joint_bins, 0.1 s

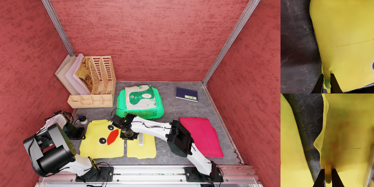R joints 65 136 114 -64 0 67, 198 125 29, 2 6 -100, -5 -100 -6, 9. L joints 38 92 53 -58 7 44, 190 424 41, -2 -18 -98, -7 -98 18, 9. Camera -54 59 797, 63 -1 -77, 0 -100 1

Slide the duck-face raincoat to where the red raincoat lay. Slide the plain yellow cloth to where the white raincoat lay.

128 133 135 125 127 129 0 127 140 142 130 124 128 0
